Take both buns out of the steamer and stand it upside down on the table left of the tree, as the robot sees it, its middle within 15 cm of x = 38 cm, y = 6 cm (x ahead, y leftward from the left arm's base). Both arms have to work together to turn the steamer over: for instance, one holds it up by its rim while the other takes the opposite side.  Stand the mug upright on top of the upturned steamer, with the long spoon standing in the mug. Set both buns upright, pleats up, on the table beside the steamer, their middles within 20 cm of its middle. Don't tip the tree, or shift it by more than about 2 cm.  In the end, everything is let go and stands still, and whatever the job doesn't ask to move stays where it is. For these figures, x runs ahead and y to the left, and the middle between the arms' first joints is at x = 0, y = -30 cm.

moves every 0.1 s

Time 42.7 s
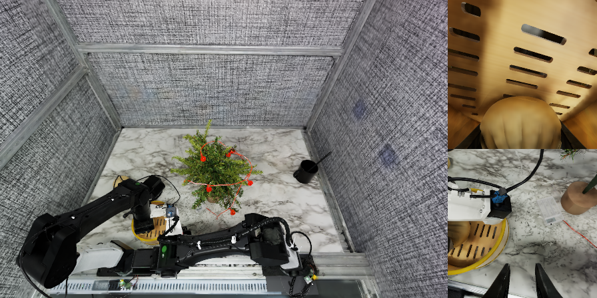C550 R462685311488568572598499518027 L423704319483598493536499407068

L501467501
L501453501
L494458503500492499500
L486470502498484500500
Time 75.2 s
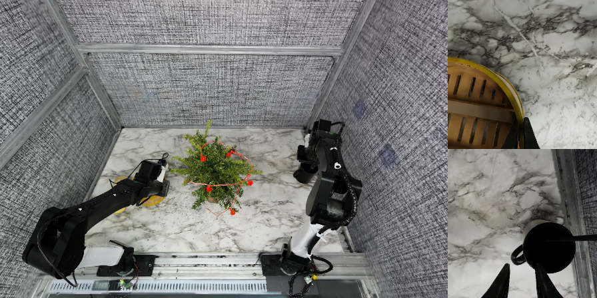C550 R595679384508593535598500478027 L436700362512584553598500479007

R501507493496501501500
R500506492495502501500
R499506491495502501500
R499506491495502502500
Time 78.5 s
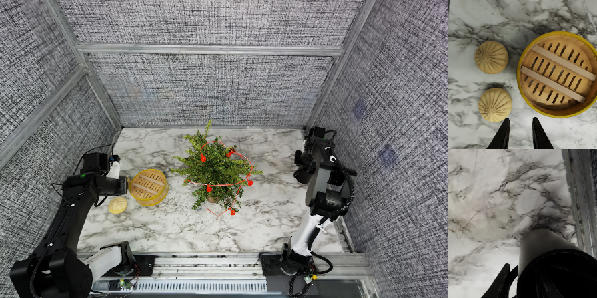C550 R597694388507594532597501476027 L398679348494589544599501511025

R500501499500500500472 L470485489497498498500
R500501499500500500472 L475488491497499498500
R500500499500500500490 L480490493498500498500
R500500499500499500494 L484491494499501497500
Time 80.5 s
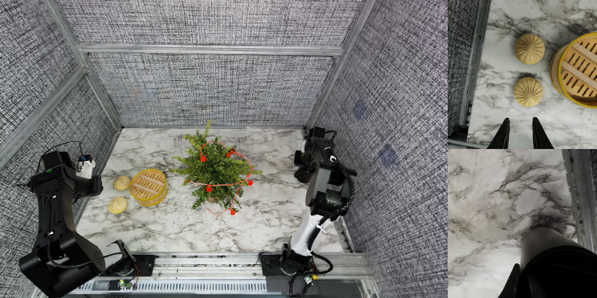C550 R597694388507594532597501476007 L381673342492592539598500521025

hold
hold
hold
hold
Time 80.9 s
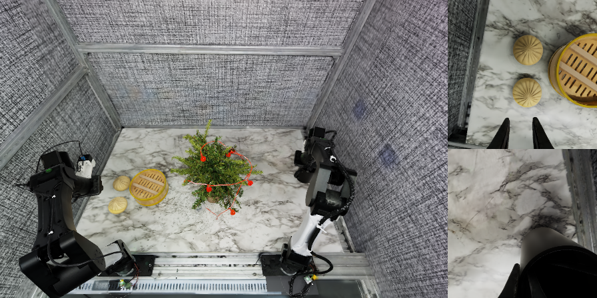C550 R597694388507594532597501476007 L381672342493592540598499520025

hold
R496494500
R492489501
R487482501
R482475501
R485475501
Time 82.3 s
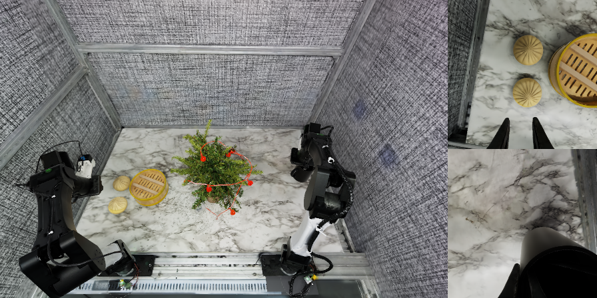C550 R590686386506595531597501477007 L381672342493592540598499520025

R467449471504489499494
R469461463502489500494
R474474459499489500494
R477487458497490500494
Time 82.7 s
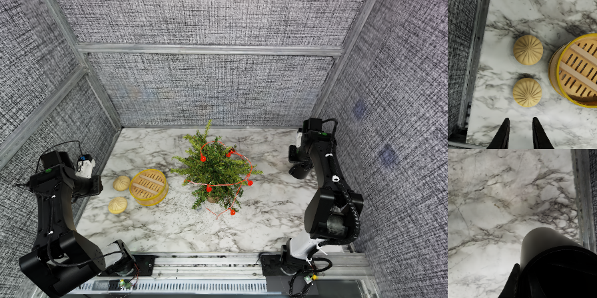C550 R581670376504592538599501486007 L381672342493592540598499520025

R484498469495492500494
R483498470496492500494
R484496469498492500494
R481493463499491500494
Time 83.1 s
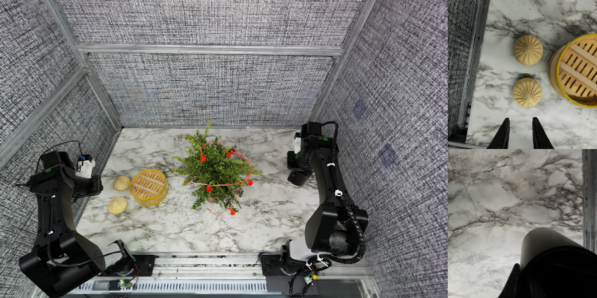C550 R576667365502594535600501492007 L381672342493592540598499520025

R485495470499493500494
R484496471499492500494
R484499470498492499494
R481500463498490499494
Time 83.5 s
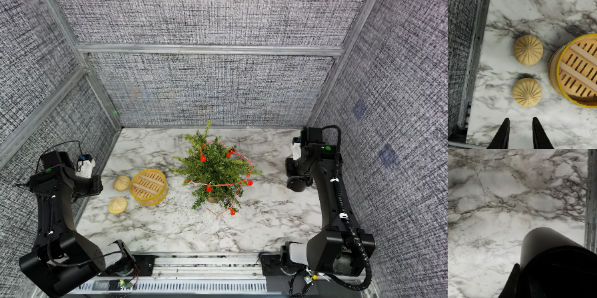C550 R571663355500593536600501499007 L381672342493592540598499520025

R485500470498492499494
R485500470499492499494
R484503470499491499494
R481504464499490499494
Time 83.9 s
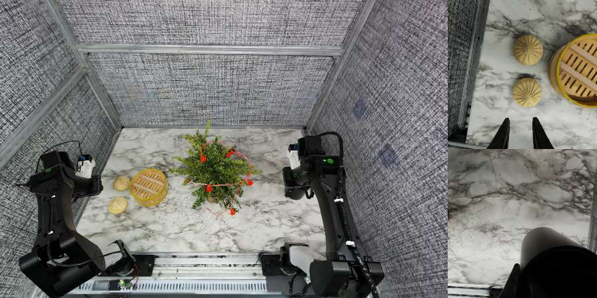C550 R565660344497593538600501507007 L381672342493592540598499520025

R486504472498492499494
R485504473498491499494
R483508473498491499494
R479509467498489498494
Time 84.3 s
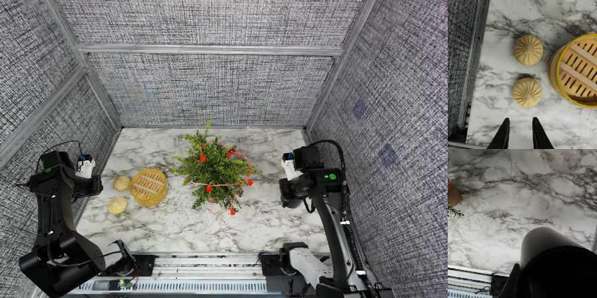C550 R559659334493592538598500518007 L381672342493592540598499520025

R485508474499492498494
R485509475499492498494
R483513477498491498494
R478515474498487498494
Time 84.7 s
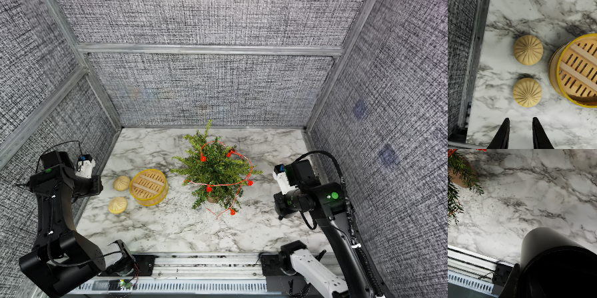C550 R552660323487592538595500533007 L381672342493592540598499520025

R475515473498486499494
R475516475498486498494
R481514483498491498494
R479514485499491498494
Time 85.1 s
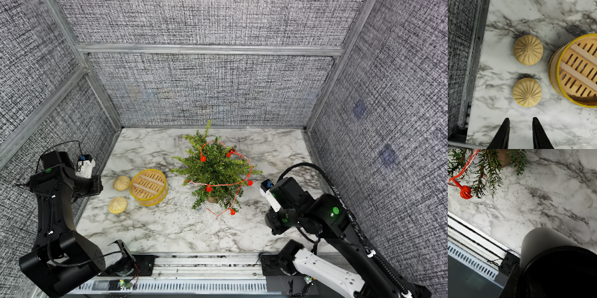C550 R543662312477592533585503553007 L381672342493592540598499520025

R476513486500491498494
R479512490501492498494
R476510489501493499494
R473510489502494499494
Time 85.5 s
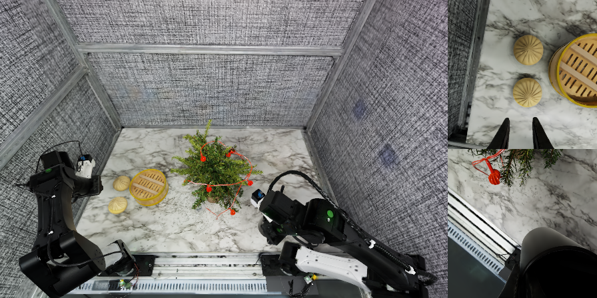C550 R537664305472592527576504565007 L381672342493592540598499520025

R471509488503492499494
R467510486502493499494
R466509485503494499494
R463509482503493499494
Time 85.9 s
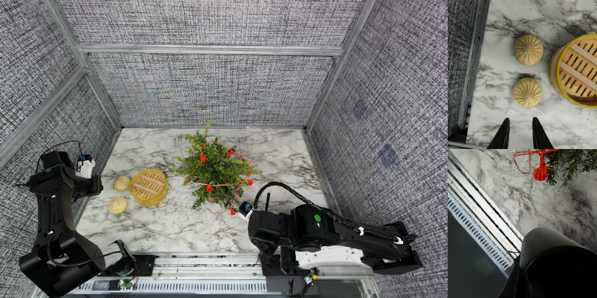C550 R528666296469593521564504577007 L381672342493592540598499520025

R470507489503497500494
R469506489504498500494
R467504486504498500494
R462504479504495500494
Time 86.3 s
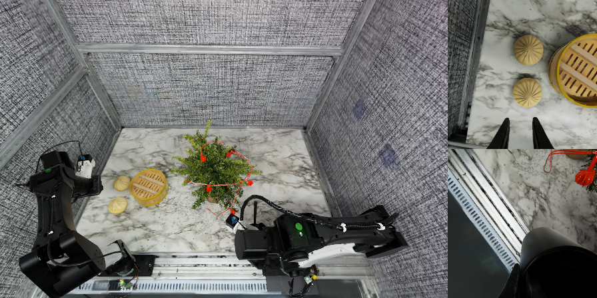C550 R521668289471594518558502582007 L381672342493592540598499520025

R467501485503497502494
R464502486504498502494
R463502485504498502494
R458504479504496501494
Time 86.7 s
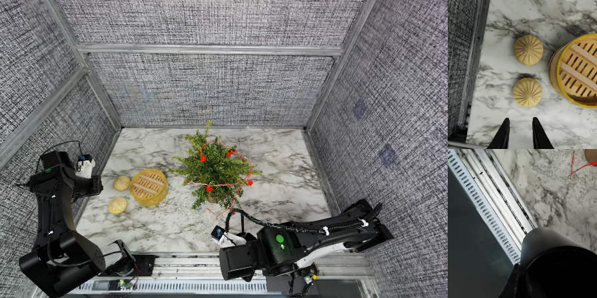C550 R511669282471594516553501585007 L381672342493592540598499520025

R465504484504497501494
R464505487504498501494
R461506489504498501494
R455508486504497500494
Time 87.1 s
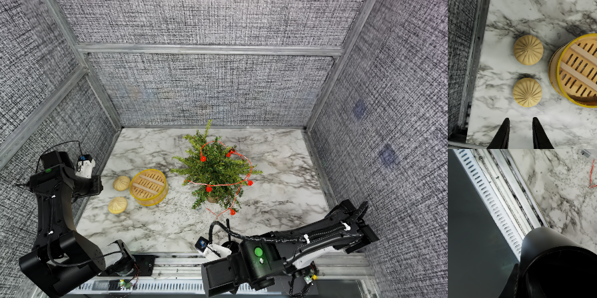C550 R501671276472595515550501587007 L381672342493592540598499520025

R462508489504498501494
R461508494504497501494
R459507499504497501494
R451509500504496501494
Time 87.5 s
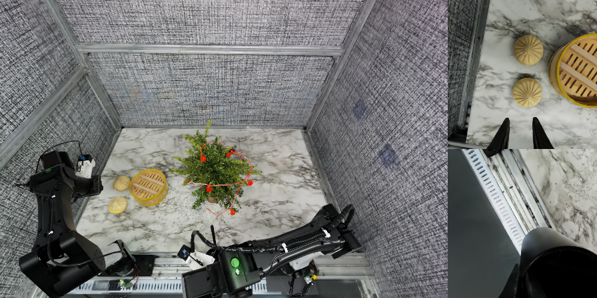C550 R490673273471595515548500588007 L381672342493592540598499520025

R460509501504496501494
R461508508503496501494
R461506514503496501494
R453506519503497501494
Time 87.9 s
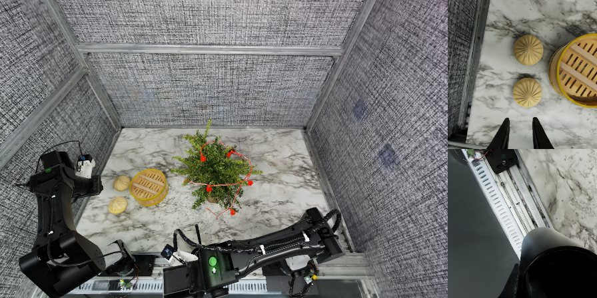C550 R479674275470594515547500588007 L381672342493592540598499520025

R462508514503497501494
R464508516502496501494
R465507521502496501494
R459506526502496501494
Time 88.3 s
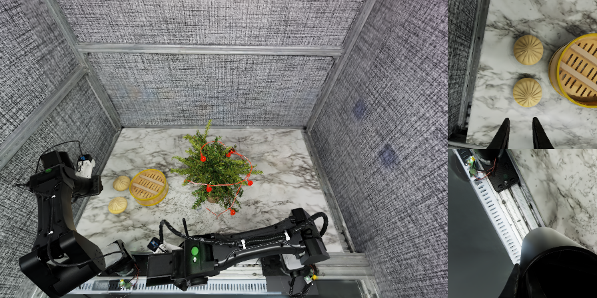C550 R469674280469594515546501589007 L381672342493592540598499520025

R466507523502497501494
R468509524503497501494
R469509526502497500494
R464509531502497501494
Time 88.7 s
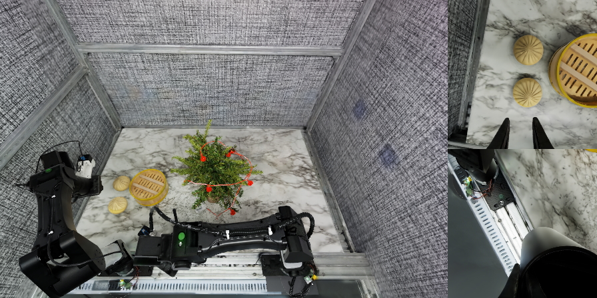C550 R460675288468593515546501589007 L381672342493592540598499520025

R469509526502498501494
R472511528503498500494
R472512529502498500494
R467514533502499500494
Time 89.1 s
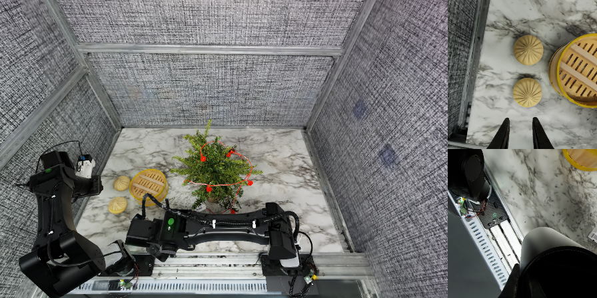C550 R452676297467593516547501588007 L381672342493592540598499520025

R474514527
R476518531502500499494
R477520531501500499494
R475521533500501499494
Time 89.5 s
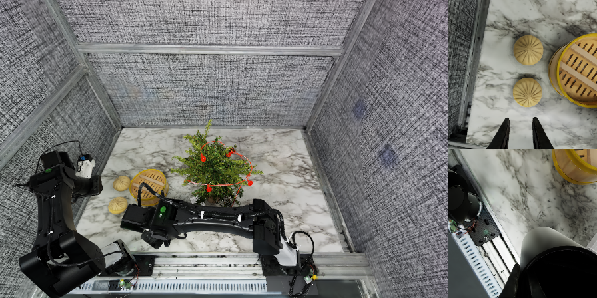C550 R445679306467593517549501587007 L381672342493592540598499520025

R481519525
R486523520500501497494
R490524514500502497494
R489526512500502497494
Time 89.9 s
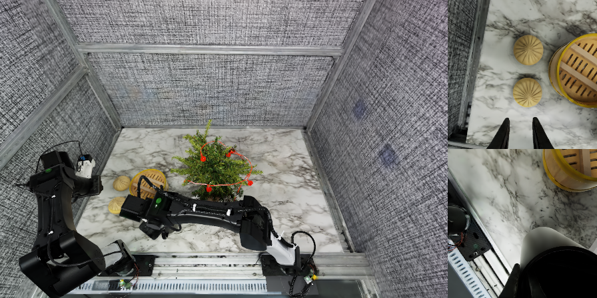C550 R442683312470594517552501585007 L381672342493592540598499520025

R491523509500502497494
R492522506
R494519505
R495519505
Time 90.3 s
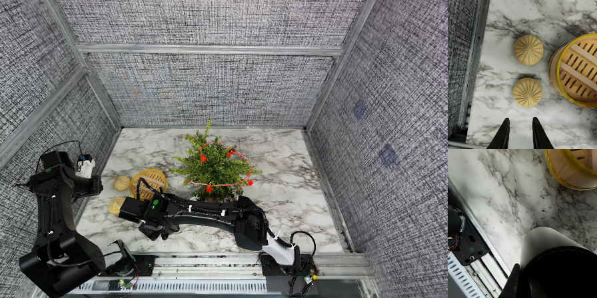C550 R441686313471594517553501585007 L381672342493592540598499520025

R495521504
R497523504
R497522504
R497520504
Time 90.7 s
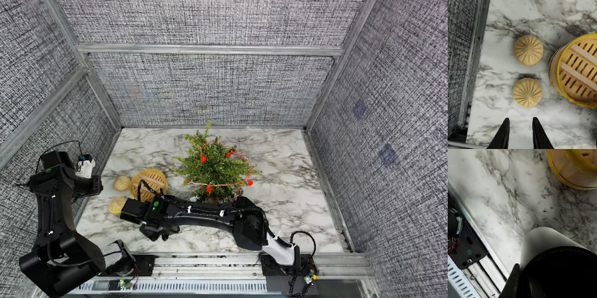C550 R441689313471594517553501585007 L381672342493592540598499520025

R497519504
R497519504
R497517504
R498515504
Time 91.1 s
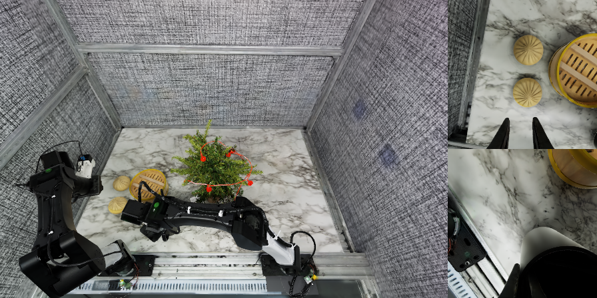C550 R441691313471594517553501585007 L381672342493592540598499520025

R497513504
R498514504
R498514504
R498514504
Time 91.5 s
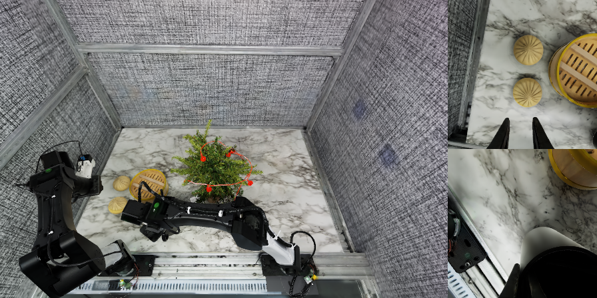C550 R440691313471594517553501585007 L381672342493592540598499520025

R499512504
R499511504
R500508503
R500504502
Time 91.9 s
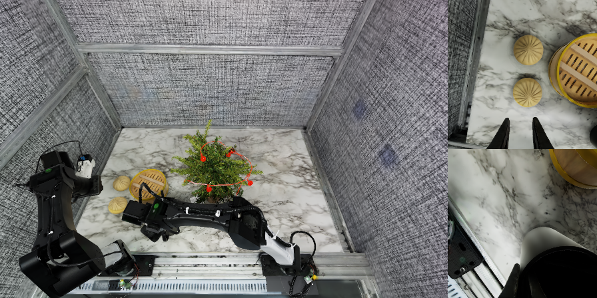C550 R440694313472594517553501585007 L381672342493592540598499520025

hold
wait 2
R500500501501500500523
R500500501500500501523
R500500500500500501518
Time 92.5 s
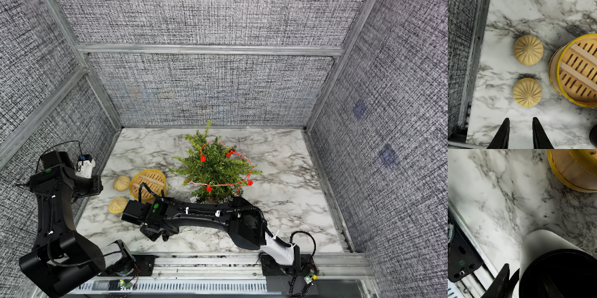C550 R439694314470594519553500585028 L381672342493592540598499520025

R503501498
R507494496
R510485495
R513472492
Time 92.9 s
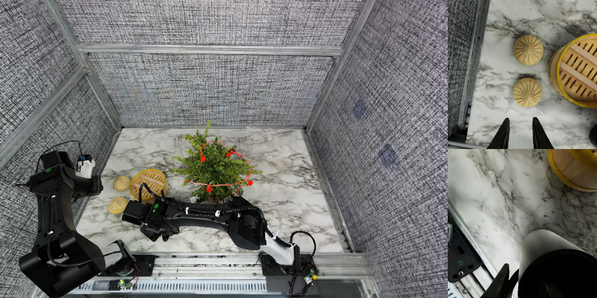C550 R440694314471594518553500584029 L381672342493592540598499520025

R516458490
R520448485 L509501498500502500500
R525446482 L517502496500505500500
R528453478 L521502494500507500500
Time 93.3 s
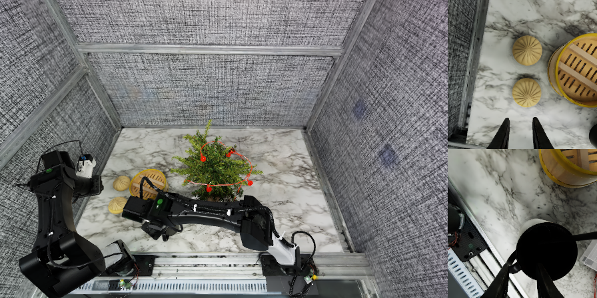C550 R444682312470593519554500584029 L382672342493591541598500518025

R533465473 L531505489499510500500
R538477471 L537508486498513499500
R541484470499501496500 L542510484498515498500
R540482470499502497500 L544510481498516498500
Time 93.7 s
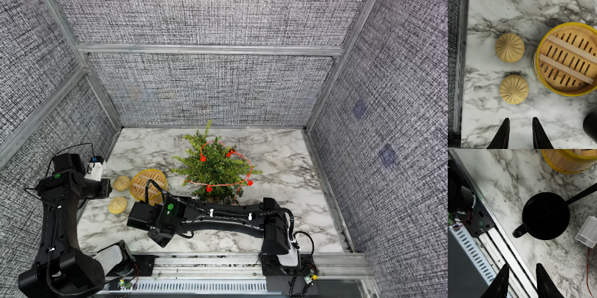C550 R454674304470594518553500585029 L392672340497590542600501506025

R540480471 L546511480498517498500
R541481472 L547511480497518498500
R542482473 L546512479497518498500
R542483474 L544512477497518498500
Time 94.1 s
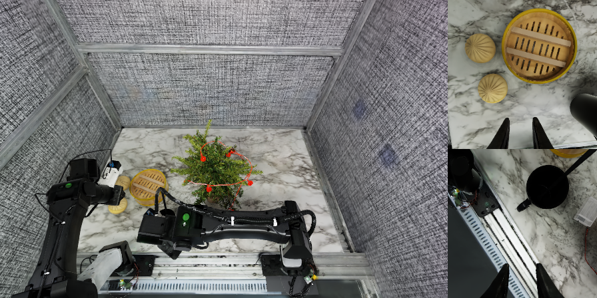C550 R465668295470593518553500585029 L406673336505590543599501485025

R540486476 L540513477497515498500
R537488479 L539513475497515497500
R535490482 L539513474497516497500
R529493486499501498500 L531513477496513498500
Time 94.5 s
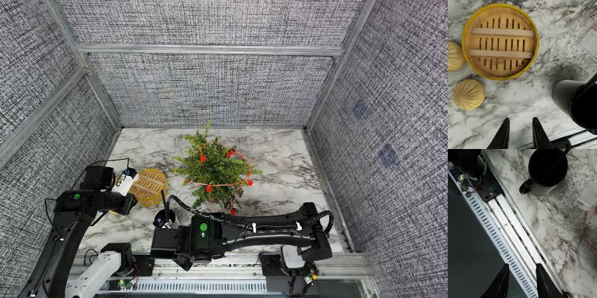C550 R474664288469593518553501585029 L419675330515589542594500465025

R521496492 L531513476497514498500
R514498496 L532513475497515498500
R509500498 L526513478497513499500
R508501497 L526513476497513499500
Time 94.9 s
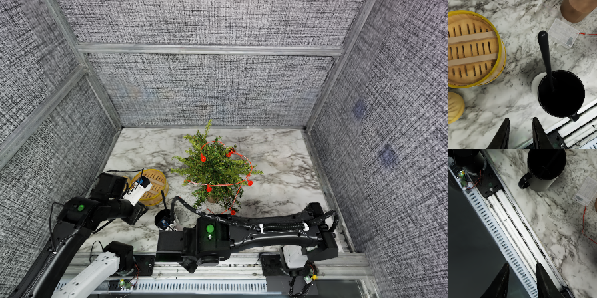C550 R477663288469593518553501585029 L429676324525589539586499448025

R508501498 L528513475498515498500
R508501498 L522512479498512499500
R507500498 L520511481499511498500
R504498498 L519510485499510499500
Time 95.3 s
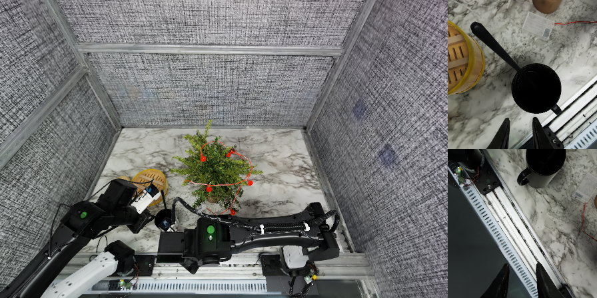C550 R478663287471594518553501585029 L437678318532588534576497435025

R502498499 L521511484500512498500
L519510487501511499500
L515509490501509499500
L512508492502508499500
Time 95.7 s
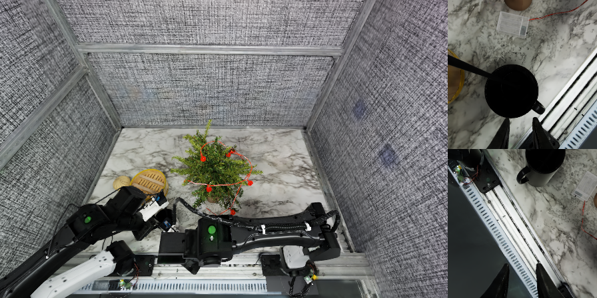C550 R479663287471594518553500585029 L443680313538588529565497424025

L510508494502506499500
L509508495501505499500
L506506497501503499500
L505507499502504500500
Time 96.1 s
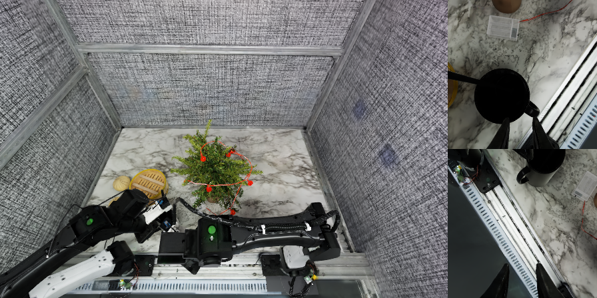C550 R479663287471594518553500585029 L446681312540587527560497420025

L506509499502506500500
L507511498503508501500
L506510498503507501500
L504507499502506500500
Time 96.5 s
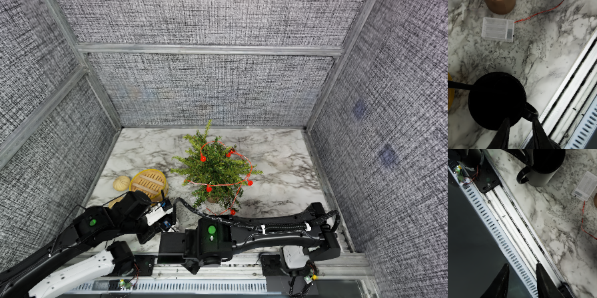C550 R479663287471594518553500585029 L447683311541587527556499417025

L502505500502503500500
L501505500
L501505499
L500505499
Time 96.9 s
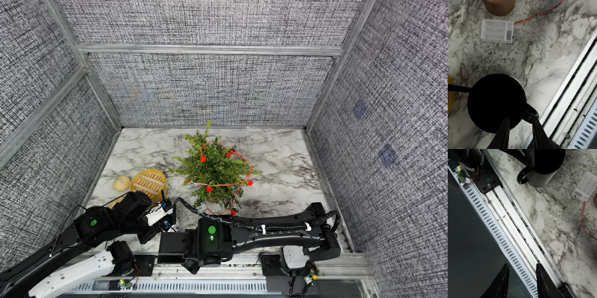C550 R479663287471594518553500585029 L448683311542587527555499417025

L500504499
hold
hold
hold
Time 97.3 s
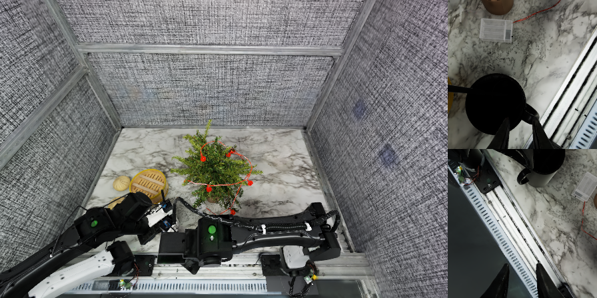C550 R479663287471594518553501585029 L448684311542587527555500416025

hold
hold
L503504502501498498500
L507508503503496495500
L511513506503495495500
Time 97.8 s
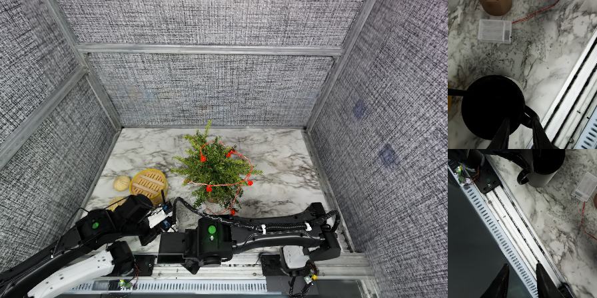C550 R479663287471594518553501585029 L449686311543586528554501416025

L513513509503494494500
L513510512502493495500
L512508512502493495500
L511506510501495496500
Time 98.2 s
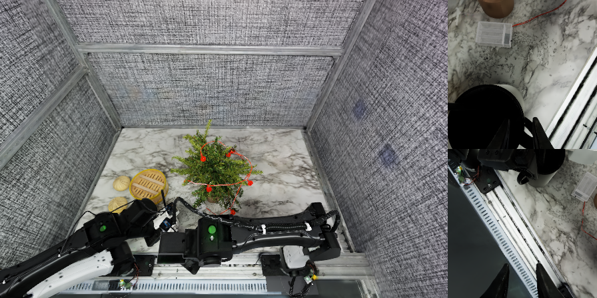C550 R479663287471594518553501585029 L452691313545584532556501417025

L509505509501496497500
L508505507500497498500
L506503506500497498500
L505504505499497498500
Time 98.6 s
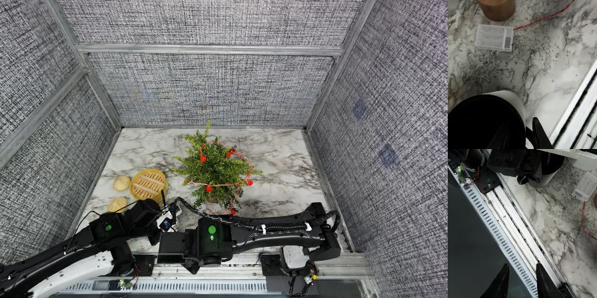C550 R479663287471594518553501585029 L453693314545583533557501418025

L505505505499497498500
L505506504499497499500
L504504503499497499500
L503501503499497499500
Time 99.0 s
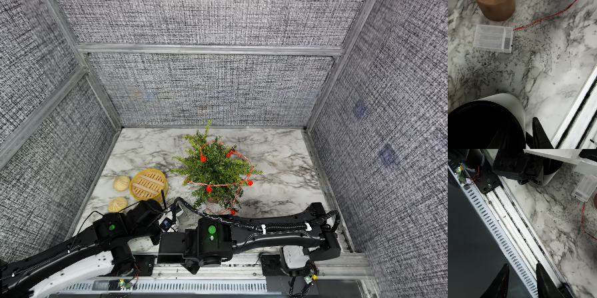C550 R479663287471594518553501585029 L454694315546583533557501418025

L502500503
L501500502
hold
hold
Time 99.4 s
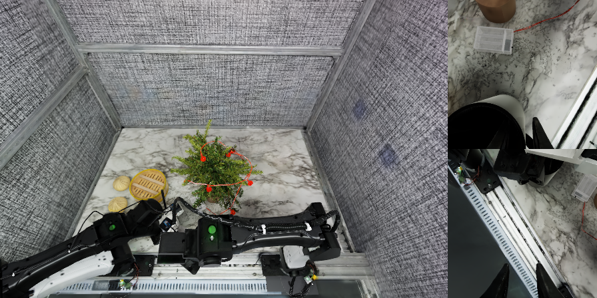C550 R479663287471594518553501585029 L455694315546582533558501418025

L500500501499498500474
L500500501499499500474
L500499501500499499489
L500500500499500500490
